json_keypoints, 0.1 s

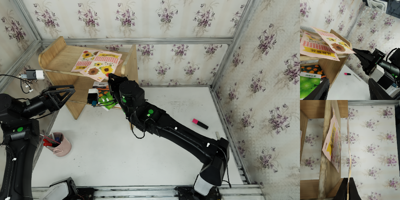R 336 84 473, 86 50 5, -2 -5 100, 2. L 275 227 465, 56 -82 9, -75 -45 48, 61. Camera -132 -58 884, 64 -2 -76, -1 -100 1
{"right": {"points": [232.7, 23.6, 467.5, 336.4, 84.7, 462.3, 335.9, 83.5, 484.2]}, "left": {"points": [208.0, 326.4, 453.6, 244.4, 209.0, 484.3, 305.6, 246.0, 445.5]}}

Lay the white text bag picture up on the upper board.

{"right": {"points": [242.7, 27.1, 452.1, 349.0, 83.5, 447.4, 348.2, 83.1, 467.4]}, "left": {"points": [208.0, 326.4, 453.6, 244.2, 208.9, 484.4, 305.7, 246.0, 445.4]}}
